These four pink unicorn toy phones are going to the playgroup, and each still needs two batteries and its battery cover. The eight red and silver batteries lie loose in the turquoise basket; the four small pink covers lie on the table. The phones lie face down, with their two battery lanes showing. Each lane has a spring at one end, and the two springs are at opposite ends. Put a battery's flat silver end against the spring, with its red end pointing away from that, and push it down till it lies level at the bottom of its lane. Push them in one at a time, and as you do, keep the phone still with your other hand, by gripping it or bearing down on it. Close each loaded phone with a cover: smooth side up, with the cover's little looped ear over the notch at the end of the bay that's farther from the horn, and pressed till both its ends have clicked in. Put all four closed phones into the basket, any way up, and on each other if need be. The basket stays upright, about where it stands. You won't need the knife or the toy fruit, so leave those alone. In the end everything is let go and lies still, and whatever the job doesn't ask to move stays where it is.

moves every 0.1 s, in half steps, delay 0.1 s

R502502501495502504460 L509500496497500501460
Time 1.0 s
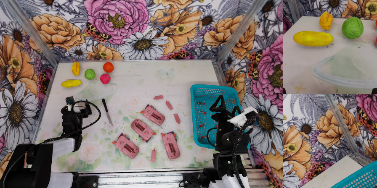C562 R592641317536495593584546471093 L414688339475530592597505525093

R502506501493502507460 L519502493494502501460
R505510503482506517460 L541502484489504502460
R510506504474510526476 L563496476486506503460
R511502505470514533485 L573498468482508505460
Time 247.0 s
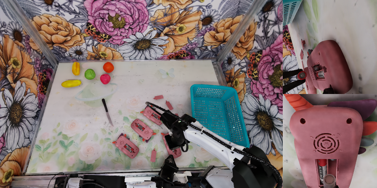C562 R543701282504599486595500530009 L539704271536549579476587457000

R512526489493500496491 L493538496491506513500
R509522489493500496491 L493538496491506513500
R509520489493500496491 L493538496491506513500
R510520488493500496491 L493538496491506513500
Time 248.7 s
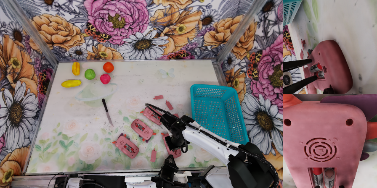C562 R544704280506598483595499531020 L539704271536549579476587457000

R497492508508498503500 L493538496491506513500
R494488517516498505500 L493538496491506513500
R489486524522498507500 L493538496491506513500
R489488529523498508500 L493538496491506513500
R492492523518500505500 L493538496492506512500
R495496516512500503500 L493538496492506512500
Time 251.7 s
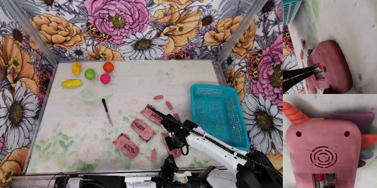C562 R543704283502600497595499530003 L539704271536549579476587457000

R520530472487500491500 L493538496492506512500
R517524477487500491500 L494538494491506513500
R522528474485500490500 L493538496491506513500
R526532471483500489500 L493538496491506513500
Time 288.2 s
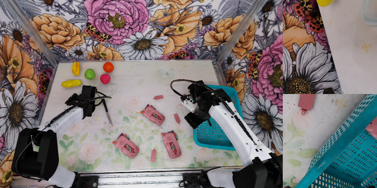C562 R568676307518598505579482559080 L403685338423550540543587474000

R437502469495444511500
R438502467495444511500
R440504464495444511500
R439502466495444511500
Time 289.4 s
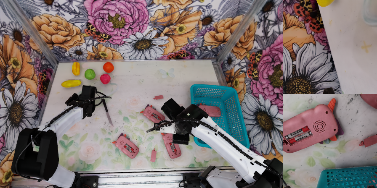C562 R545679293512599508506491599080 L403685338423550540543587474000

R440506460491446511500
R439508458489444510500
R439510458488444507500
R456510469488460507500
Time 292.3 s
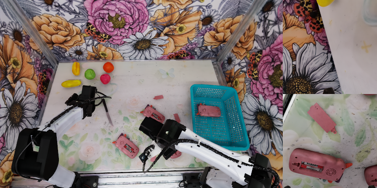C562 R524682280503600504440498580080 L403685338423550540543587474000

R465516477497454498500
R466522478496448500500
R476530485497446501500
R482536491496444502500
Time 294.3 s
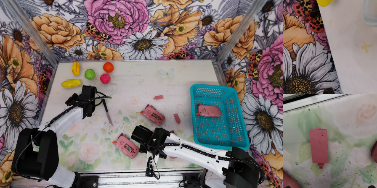C562 R515696276498600501402498521080 L403685338423550540543587474000

R521516492497500493500
R518512495499500494500
R511506498
R504500500
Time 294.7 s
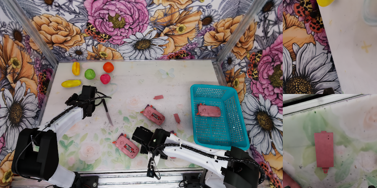C562 R517698275500600500402500521080 L403685338423550540543587474000

hold
hold
R503514492500498500460
R504528483500498500460
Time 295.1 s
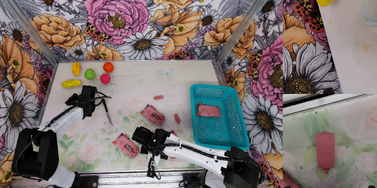C562 R517698275500600500402500521061 L403685338423550540543587474000

R503538481500496500479
R495536485
R489532491
R489528495
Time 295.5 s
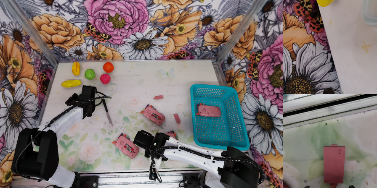C562 R519704272501600499402502518040 L403685338423550540543587474000

R492526495
R490522496
R492520497
R492520497
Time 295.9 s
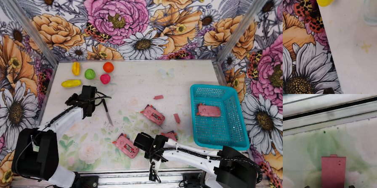C562 R518708272501600499402501518040 L403685338423550540543587474000

R494522498
R494516498
R496510500
R496504500
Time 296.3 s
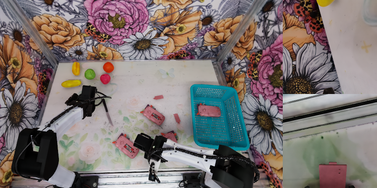C562 R518710272500600500402500518040 L403685338423550540543587474000

R497504498
R498504496
R499504497
R499504497
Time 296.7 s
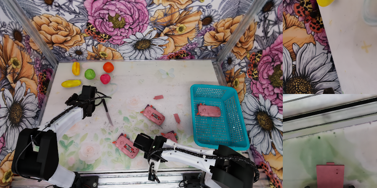C562 R518710272500600500402500519040 L403685338423550540543587474000

hold
R500506500
R500508500
R500500500
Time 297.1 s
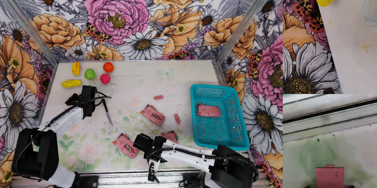C562 R518710271500600500402500519040 L403685338423550540543587474000

R500500500
R500498500
R500496500
R500494500
R500492500
R500490500
R500488500
R500486500
R500486500
R500486500500500500460
R500486500500500500460
R499486502502500501478
R496488502501500503477
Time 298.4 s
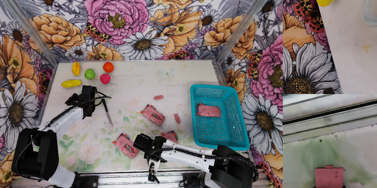C562 R518710271501600499402501520023 L403685338423550540543587474000

R493488503502500504477
R491488504
R491490504
R493494503
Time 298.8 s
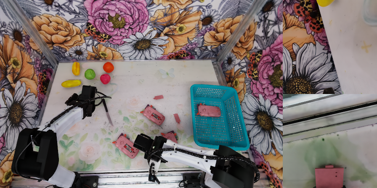C562 R518709271500600500402500519023 L403685338423550540543587474000

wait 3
R499486502
R499472502
R499454502500512500490
R503444499498526499490
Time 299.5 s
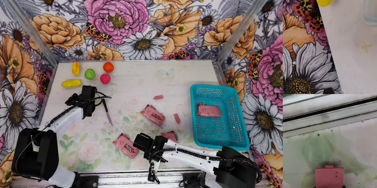C562 R517705272499600501402498520023 L403685338423550540543587474000

R503452499498540496490
R504464498496548495490
R497480498496552495490
R490488501496556495490
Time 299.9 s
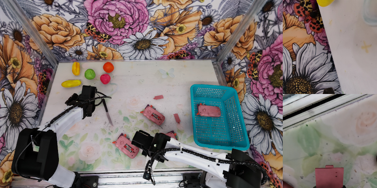C562 R515698272498600501408497539023 L403685338423550540543587474000

R479494503496556495490
R473500504496558495490
R471506505495558492490
R472508506495558492490
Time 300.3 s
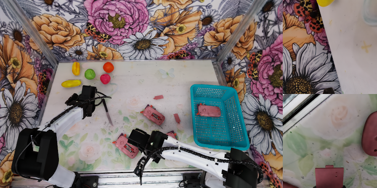C562 R510695273497600501422497562023 L403685338423550540543587474000

R470506507496558495490
R471508508496558495490
R471508505496558495490
R468508506496558495490
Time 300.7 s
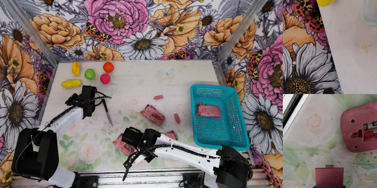C562 R505693275498600501442498581023 L403685338423550540543587474000

R468508506496558495490
R467508507496558495490
R469508508496558495490
R469508508496558495490
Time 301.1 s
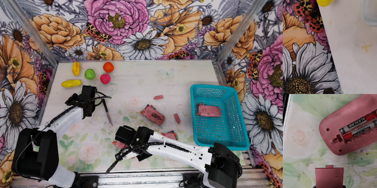C562 R499692276498600501466498594023 L403685338423550540543587474000

R468510506496558495490
R468510506496558495490
R467510507496556495490
R467510507496556495490
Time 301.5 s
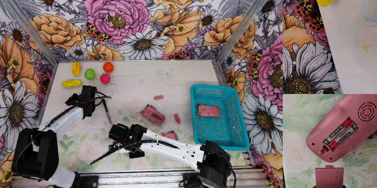C562 R493691278499600501492499600023 L403685338423550540543587474000

R469514508496558495490
R471516505496558495490
R476524504496558495490
R479528503496558495490
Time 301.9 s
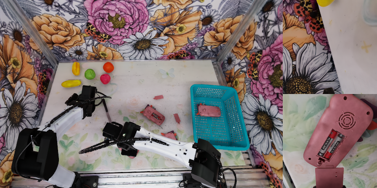C562 R488690279499600501519499598023 L403685338423550540543587474000

R485536502496556495490
R486538503498552496490
R489536502498542496490
R489536502498536499490
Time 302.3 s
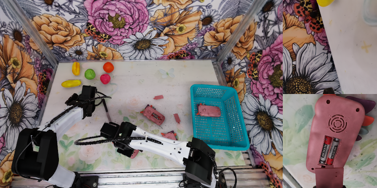C562 R487693279502600500543499590023 L403685338423550540543587474000

R489538502500530500490
R489540502500530500490
R492540502498522499490
R498544499497518498490
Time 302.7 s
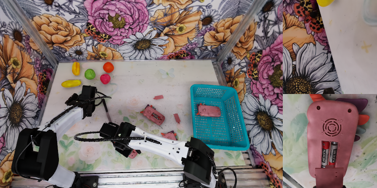C562 R486693279500600501555499583023 L403685338423550540543587474000

R499544497498514496490
R501542498498510496490
R498536499498506496490
R500536500
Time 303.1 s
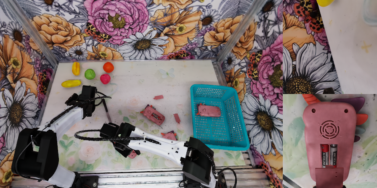C562 R486694279500600501560499580023 L403685338423550540543587474000

R501536498
R501534498
R501530498
R501518498
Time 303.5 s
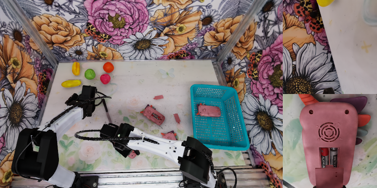C562 R486698279502600500560499580023 L403685338423550540543587474000

R500506500
hold
hold
hold
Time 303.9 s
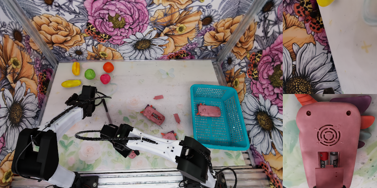C562 R486699279502600500560499580023 L403685338423550540543587474000

hold
R501502498
R501506498
R498512499
R498516499
R497518501
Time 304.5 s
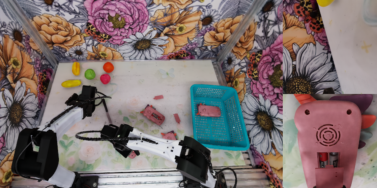C562 R486700279502600500560499580023 L403685338423550540543587474000

R498520499
R496518500
R496518500
R496514500
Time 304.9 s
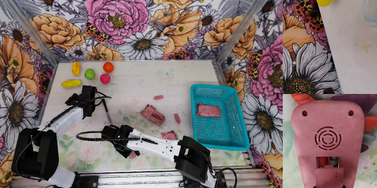C562 R486702279502600500560499580023 L403685338423550540543587474000

R498510499
R498506499
R498504499
R499504497
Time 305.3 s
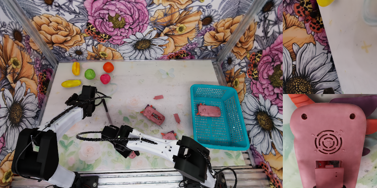C562 R486703279502600500560499580023 L403685338423550540543587474000

R499504497
R501504498
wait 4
R500500500500500500514
R500500500500500500512
R500500500500500500511
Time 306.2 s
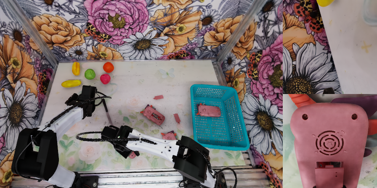C562 R486704279502600500560499580035 L403685338423550540543587474000

hold
hold
hold
R500494500
